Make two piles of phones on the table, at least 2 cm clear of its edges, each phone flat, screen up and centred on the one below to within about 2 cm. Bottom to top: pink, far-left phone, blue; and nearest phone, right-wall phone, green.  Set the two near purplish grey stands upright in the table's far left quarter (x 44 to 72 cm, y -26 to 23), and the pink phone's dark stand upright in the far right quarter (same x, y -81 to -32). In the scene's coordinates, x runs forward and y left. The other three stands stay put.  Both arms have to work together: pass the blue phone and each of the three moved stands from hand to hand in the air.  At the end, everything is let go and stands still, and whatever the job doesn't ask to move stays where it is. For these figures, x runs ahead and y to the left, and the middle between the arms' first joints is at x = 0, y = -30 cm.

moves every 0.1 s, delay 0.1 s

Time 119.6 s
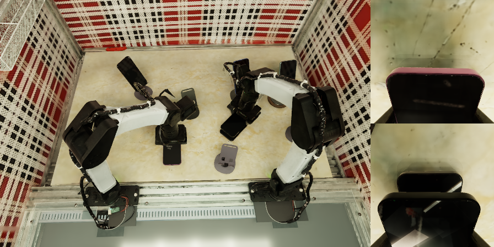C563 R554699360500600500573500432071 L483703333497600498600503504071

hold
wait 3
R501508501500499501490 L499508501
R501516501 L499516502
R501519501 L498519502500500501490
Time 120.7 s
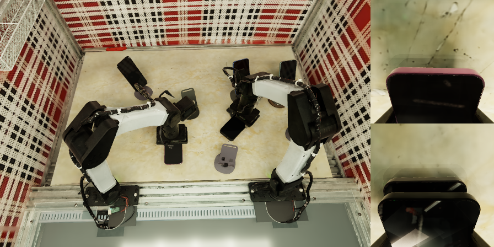C563 R555704359501600498574498432071 L485704334500600501600500504071

R499501503 L493516497498500504490
R499501502501499502523 L493516497497499504523
R499501502501499502523 L493516496497499504523
R499501501501499502521 L494513496497500503521
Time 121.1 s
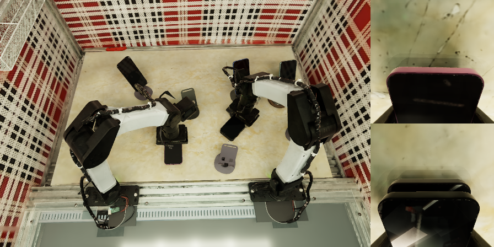C563 R554704359500600499574499433082 L484705335499600501600501504083

L495509496
L498504499
hold
R500490501 L500492500
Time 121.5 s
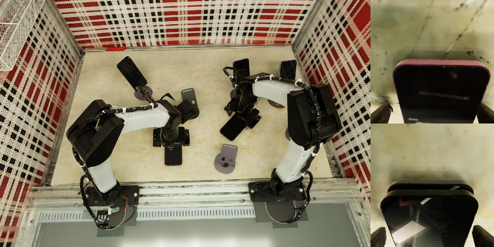C563 R554705359499600499575500434093 L483708333497600499600503504093

R500481500 L500482500
R503465502502499500500 L499466504501499501500
R506451505503498499500 L500451509504497501500
R517448511508493498500 L495447523510492503500
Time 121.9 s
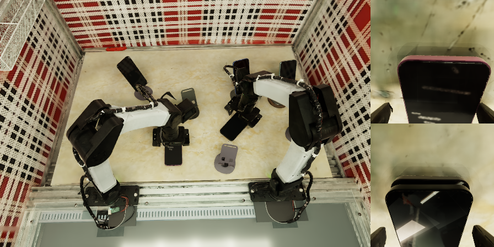C563 R554701360499600499575501434093 L483705334495600498600505504093

R528454513512488496500 L487449533515488506500
R542461514515483494500 L477455544519482510500
R548462519519479492500 L471458551523479512500
R550464523522475491500 L469458556525477513500
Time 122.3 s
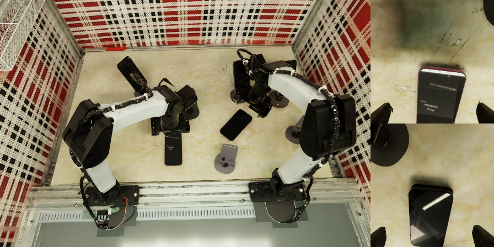C563 R563687365498599513581509442093 L481692344489599511598509515093

R548465526524473489500 L468461558526476514500
R546466529526471489500 L467463559527475515500
R545464532527471488500 L466464559527475515500
R544463534528471488500 L465463558528475515500
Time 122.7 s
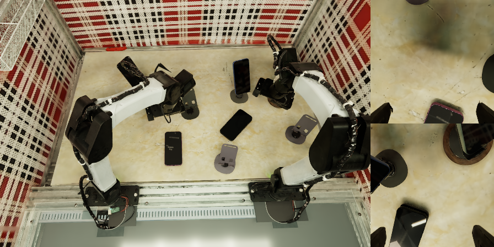C563 R580677370501594533592513462093 L473683361473592529591514540093

R541461536530470488500 L465461559529476515500
R537462537530470488500 L463461558530476515500
R534461537530470488500 L462461558530476515500
R526464536529473489500 L462463554529478515500
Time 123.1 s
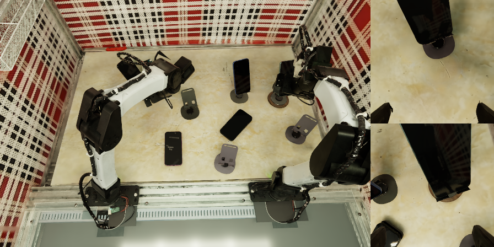C563 R596670377499584554599510486093 L464675378453577542577513563093

R521468534527475491500 L463464550527480514500
R510482537522480493500 L463475541522485511500
R504495540517485494500 L463484536517489509500
R498503537512489496500 L469491528512494506500
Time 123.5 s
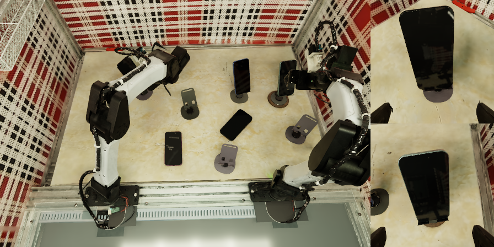C563 R605664385493572569600504506093 L454671393437562547563506578093

R496503532509493498500 L476497522508497505500
R495495524509495498500 L487499513505499504500
R496490518508497499500 L494496508504500504500
R497489514507498499500 L497494506503500503500
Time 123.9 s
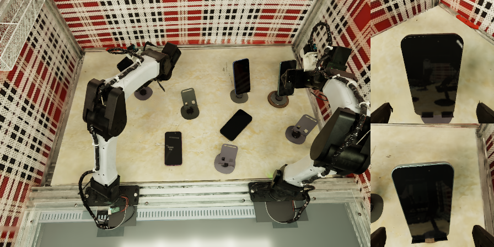C563 R605669391491570571599502511093 L447671398433557548559502581093

R497490512506498500500 L497494504502500504500
R496491511506498500500 L496495502502500504500
R496491511506498500500 L496495502502500503500
R497493509505498500500 L497496502502499503500
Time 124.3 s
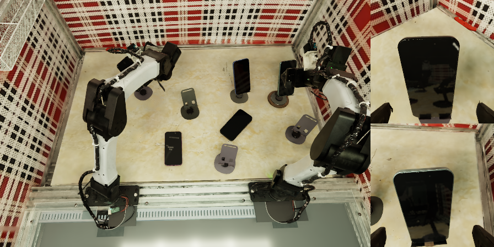C563 R605667392491568572599501512093 L447671399433556549560502580093

R498495506503499500500 L497496501
R500498503 L498496501
R500498502 L499497501
hold
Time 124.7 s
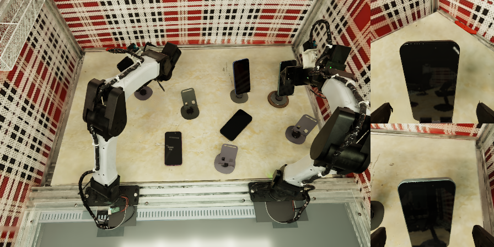C563 R604666394490566574599500514093 L446670399432554549559502580093

hold
hold
hold
hold
hold
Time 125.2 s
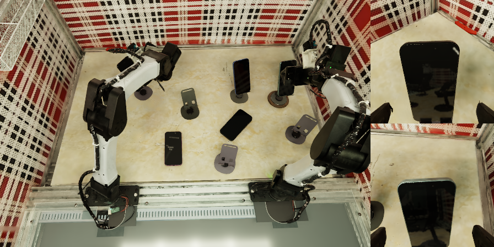C563 R604666394490566574599500514093 L446670399431554549559502581093

hold
hold
hold
hold
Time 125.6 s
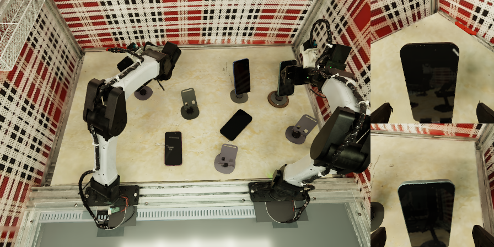C563 R604666394490566575599500513093 L446670399431554549559502581093

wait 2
R498507506500499500500 L494505504
R497513512500497501500 L487510509500499499500
R497514515501497501500 L484512511
R498511515502497500500 L485515510498499499500
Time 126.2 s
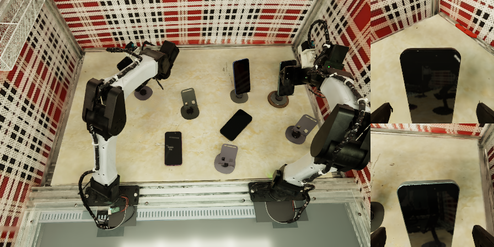C563 R603669396488567573599501515093 L444669401431553549557500582093

R498503513504497499500 L492517507497501499500
R498499512505497499500 L497517505497502499500
R499498511504497499500 L499515504497502498500
R499500511504498499500 L498515503497502498500
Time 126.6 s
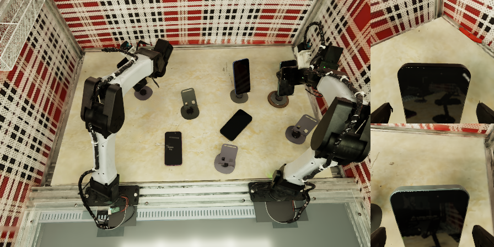C563 R603672398486567573599502517093 L439671404429553547555500583093

R499501511503498499500 L497516503497502498500
R498502510503497499500 L497517503497502498500
R499502510503497499500 L498517503497502497500
R499501510503497499500 L498517503497502497500
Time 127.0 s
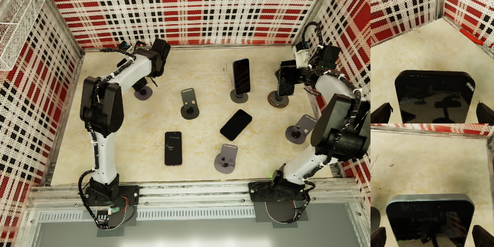C563 R602674401485566573598502518093 L437672405429552547555499584093

R499499508503498499500 L500516502496502497500
R499497506503498499500 L502515500496502498500
R500496504503499499500 L504514500496503498500
R500496503503499499500 L505512499497503498500
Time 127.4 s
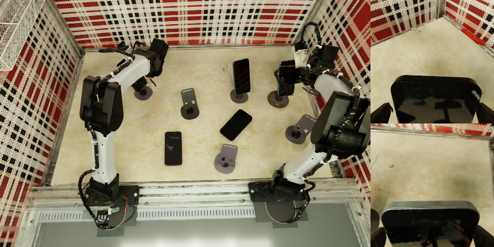C563 R602675402484566573598503519093 L436673406429553546554500584093

R500497503503499499500 L505510499497503498500
R500497502 L504510499497502498500
R500498501502499499460 L504509499498502498460
R500500500501499499460 L503507499498502499460
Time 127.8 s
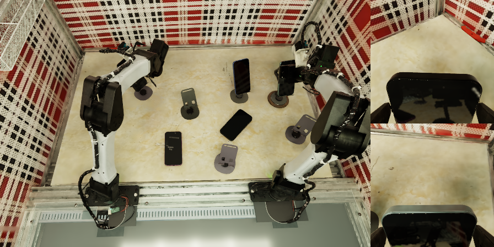C563 R602674403484565575598502519084 L436674406430554546555500584084

R500501499500499500460 L502505499499501499460
R500501499500499500460 L502505498499501499460
R500501499500499500460 L502505498499501499460
R500501499500500500460 L502505498498501498460
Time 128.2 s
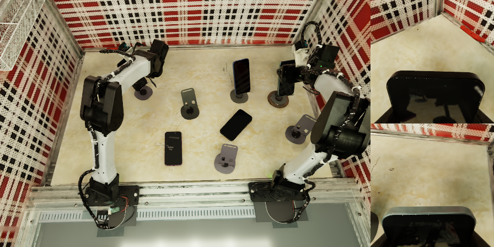C563 R602674403484564575598501520071 L436675406430554547556500583071

R499492500 L501495498
R499482502 L501485498
R499467504 L501470497497501498490
R498454506499501501490 L501456496498501498490
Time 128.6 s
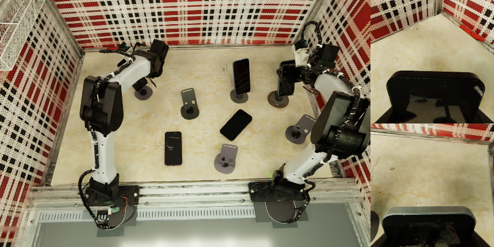C563 R602673403484565574598502520071 L437675406431556546556501583071

R491459502496505501490 L506455490497503499490
R484475494491508503490 L510458483496505499490
R475500478483515506490 L518472468491510497490
R471512467478521507490 L526477457489514494490
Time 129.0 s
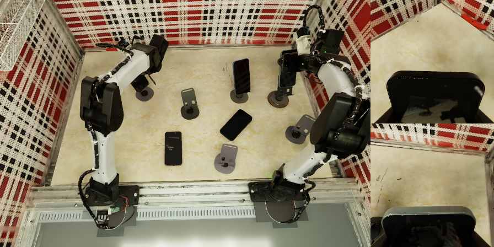C563 R598663405484567573598504519071 L439672402436564542560508580071

R469512459475526507490 L532480447487517491490
R468511453474530506490 L534484443486519489490
R469515448473532506490 L535492442484520489490
R470518446472534505490 L535499441483521489490
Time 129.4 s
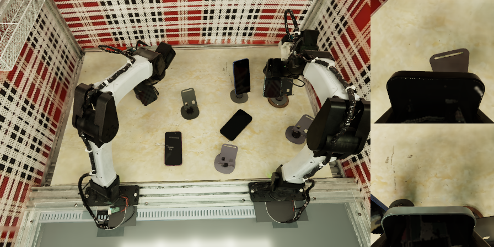C563 R584669396489582556599513500071 L451674386451578539574514565071

R471519444472535504490 L536502442483521488490
R471519443472536503490 L536503442483521488490
R471520443472536502490 L536503442483521487490
R472523444471536502490 L536504442483521487490
